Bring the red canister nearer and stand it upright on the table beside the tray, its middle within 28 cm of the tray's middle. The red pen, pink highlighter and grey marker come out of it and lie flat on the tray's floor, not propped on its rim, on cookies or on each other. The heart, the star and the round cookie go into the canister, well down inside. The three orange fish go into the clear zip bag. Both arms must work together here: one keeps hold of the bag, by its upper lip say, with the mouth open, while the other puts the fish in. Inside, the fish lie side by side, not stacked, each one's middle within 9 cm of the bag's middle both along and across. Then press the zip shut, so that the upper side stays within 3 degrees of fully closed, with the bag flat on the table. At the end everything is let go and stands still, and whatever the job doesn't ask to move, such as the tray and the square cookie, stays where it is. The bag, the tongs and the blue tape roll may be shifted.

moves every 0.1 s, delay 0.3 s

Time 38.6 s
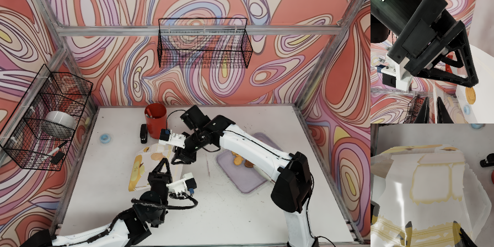C550 R489677358438579499510509599052 L480663349512496599506600503011

R500497499
R500497500
R515488501
R529479503
R540473504501502501500
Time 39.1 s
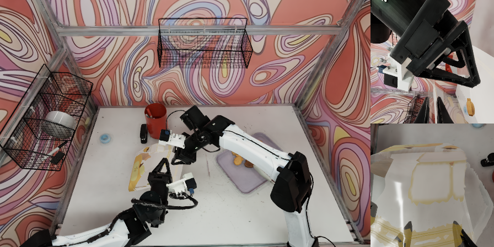C550 R489678358439579499510509599052 L480663349512496599506600503011

R548467505502505501500
R542471505503506501500
R538485506503513500500
R532501503502518499500
R530510505502524498500
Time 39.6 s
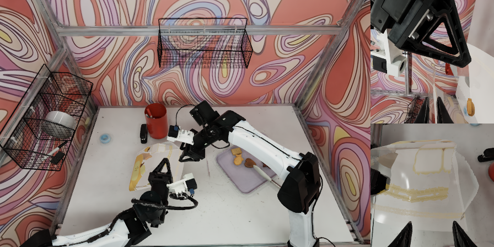C550 R500671360438578500512509599052 L481663349513496599506600503011

R525506513505528500500
R523502519507530502500
R523501521508531503500
R523502522508532503500
R523502523508533503500
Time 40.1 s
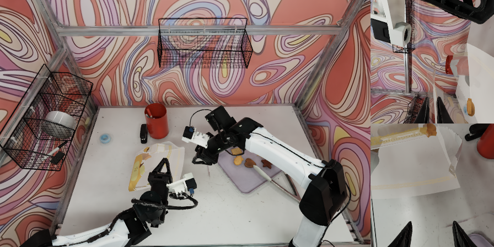C550 R511677358443581512534510594052 L480663349512496599506600503011

R523502523508533503500
R524502521508533502500
R524501520508533502500
R525501519509533503500
R524501518509532503500
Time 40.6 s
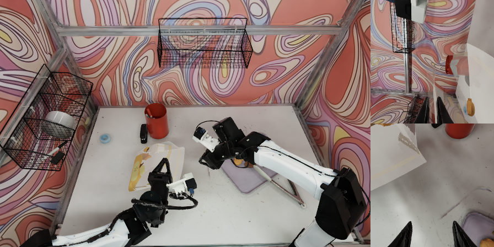C550 R519684361453582533564506577052 L480663349512496599506600503011

R525502517509532503500
R525501517509532503500
R526501516509533503500
R526501516509533502500
R527501516509533502500
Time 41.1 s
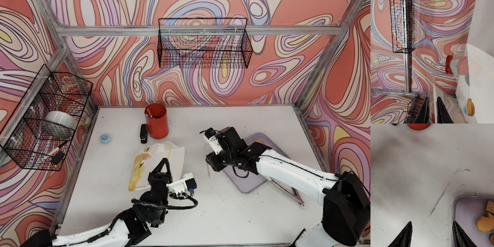C550 R528690365469581549586502551052 L480663349512496599506600503011

R528503515509533502500
R529508513508533501500
R529512512508533500500
R530514512507533500500
R531514511507533500500
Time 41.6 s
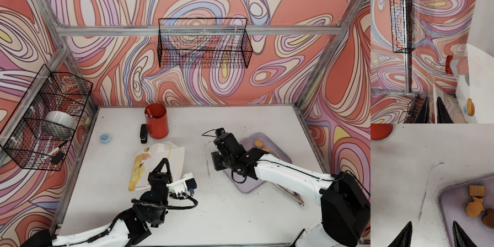C550 R535693368488579561598501519052 L480663349512496599506600503011

R532513510507533499500
R533513509507533499500
R534512509507533498500
R526503508507525499500
R524499509508524499500
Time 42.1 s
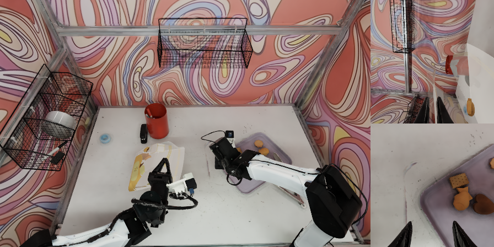C550 R543701370510578562599500485052 L480663349512496599506600503011

R524497509508523498500
R525500509507523498500
R523499506506518497500
R522498504506516497500
R521496505506514497500
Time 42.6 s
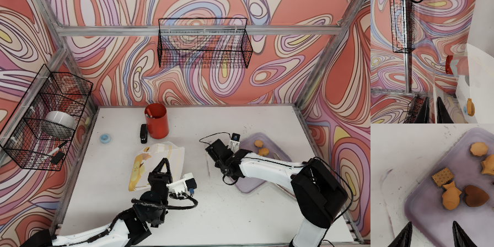C550 R547706372525576560592500461052 L480663349512496599506600503011

R520497506506514496500
R521499506505514496500
R520499505505514496500
R520498505505514496500
R517495504505511496500
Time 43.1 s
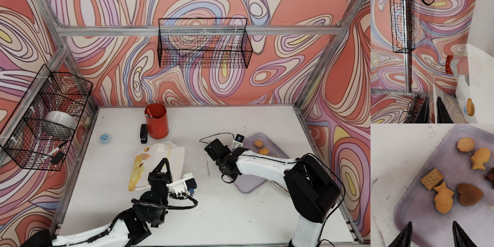C550 R551708373532576557586501450052 L480663349512496599506600503011

R515494503505508496500
R514493502505506496500
R513492503505505495500
R513493503504505495500
R513493502504504495500
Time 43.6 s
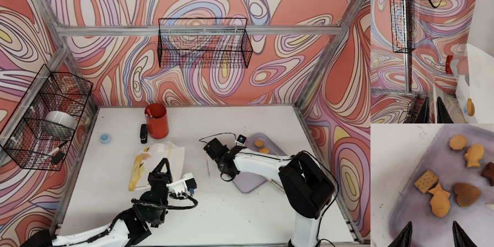C550 R552709374536575555582502443052 L480663349512496599506600503011

R511494502504504496500
R508495502503502497500
R505497501
R503498500
hold
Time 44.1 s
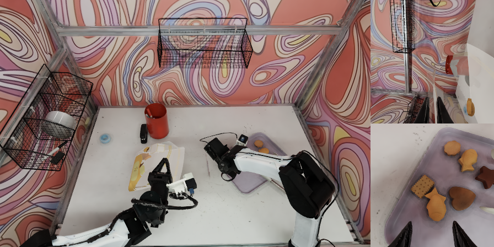C550 R555708374540572556580501440052 L480663349512496599506600503011

hold
hold
hold
hold
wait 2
R498499500
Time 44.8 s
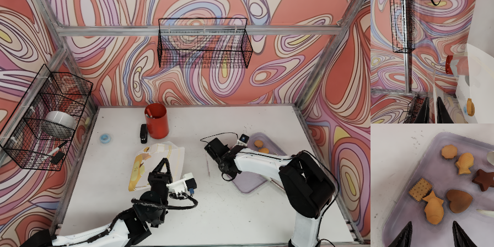C550 R556708374542571556580500440052 L480663349512496599506600503011

R498499500
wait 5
R500506502500506500500
R502512504500511500500
R503519507500514500500
R505525508499514499500
R509524506499513498500
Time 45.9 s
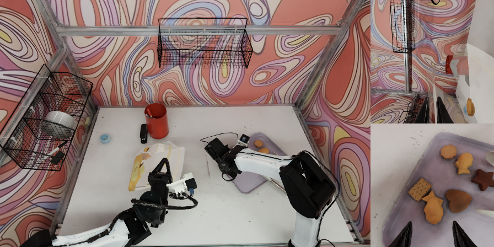C550 R555708375542572555578502438052 L480663349512496599506600503011

R509519505500510498500
R508515505501507498500
R507513505501504498500
R506513506501503498500
R506514506501502498500
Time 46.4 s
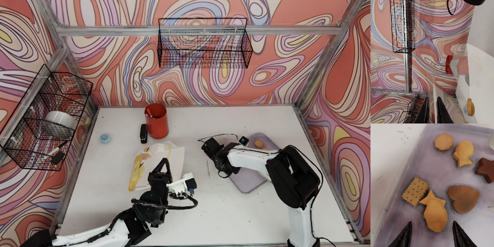C550 R556715377548573549570502429052 L480663349512496599506600503011

R506516505500502497500
R506517503499502497500
R506515501499501496500
R505512501499501497500
R505510501499501497500
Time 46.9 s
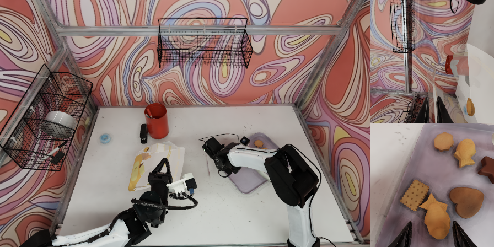C550 R557717378548573549569504428052 L480663349512496599506600503011

R505510500499501496500
R505510500499501496500
R505509500499501497500
R503504500
R502500501
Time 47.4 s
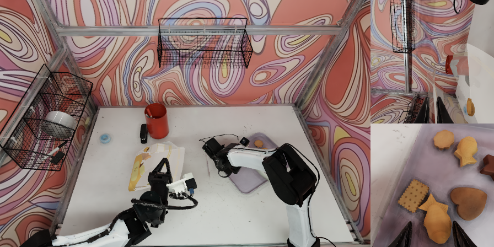C550 R557719378549572549569502427052 L480663349512496599506600503011

hold
hold
hold
R499500500500500500460
R499500500500500500460
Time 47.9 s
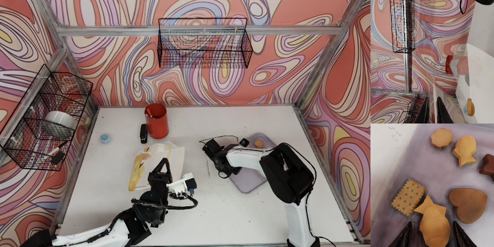C550 R558720379551572548568501427052 L480663349512496599506600503011

R499500500500500500466
R499500500500500500466
R499500500500500500466
hold
hold
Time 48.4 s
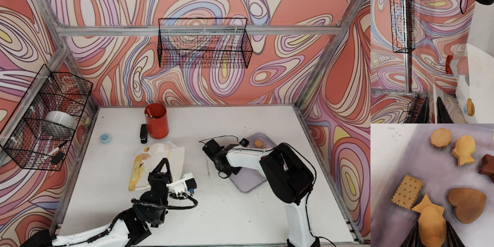C550 R558720378551571548568501427034 L480663349512496599506600503011

R499485500 L501500499501500500490
R499470500 L501500499502500500490
R499463500 L501501499503500500490
R496452499501496501490 L501503498503499502490
R494445497501491501490 L501502498504499501490
R493451496501491501490 L501499498503499501490
R489459495500485501490 L501498498504499500490
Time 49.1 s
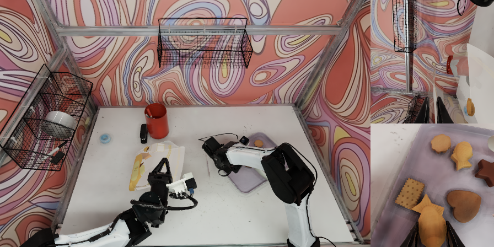C550 R558714379551571547568500427034 L480664349512494599507600505011

R483468492498479500490 L501498497505499500490
R479475490497474500490 L502500497505499500490
R476478490497471501490 L502500497505499500490
R474480492498470502490 L501496497505499499490
R472480493499470503490 L501495497504500499490
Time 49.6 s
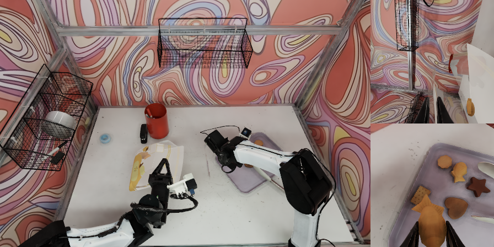C550 R557701377544571555579498439034 L480665348510490599506599510011

R470479493499469503490 L500496498
R469479493499469503490 L501498498
R469479493499468503490 L502501499
R469479492499468504490 L502502499
R469479491500468504490 L502503499
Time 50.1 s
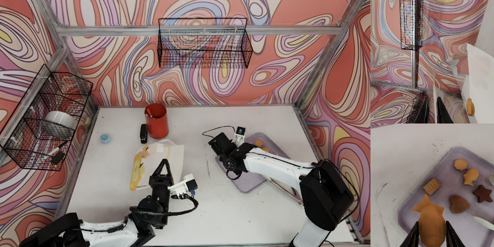C550 R551695374526573563594495467034 L480663348508485599508599514011

R468478491500468504490 L501503500
R467478491500467504490 L501502500
R467478490500467505490
R468478489500467505490
R469477488500467505490
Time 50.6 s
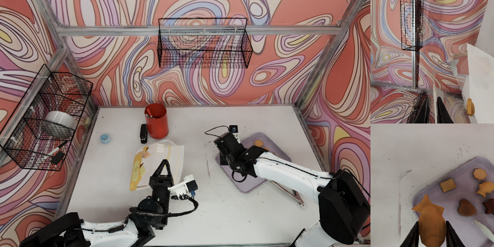C550 R544690371505575566600494500034 L481664348509485598506599514011

R468476488501467505490
R469474489501467505490
R470471490501467505490
R470468490502467506490
R470466489502467507490
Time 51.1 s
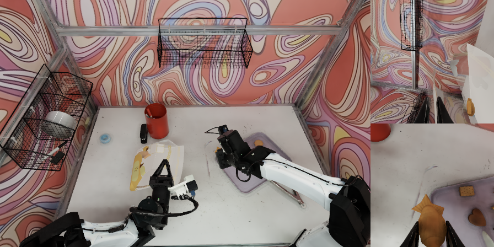C550 R536687367483578560594495535034 L481664348509485598506599514011

R471467487501467506490
R471466486501467506490
R471468486501467506490
R471473484500467505490
R473478483499467504490
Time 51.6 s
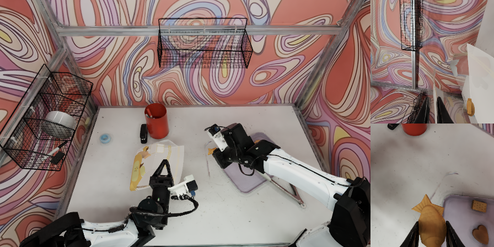C550 R529680365464579549577496563034 L481664348509485598506599514011

R473480482498467504490
R474478482498467505490
R474477481498466505490
R475477480498466505490
R473479478497466505490
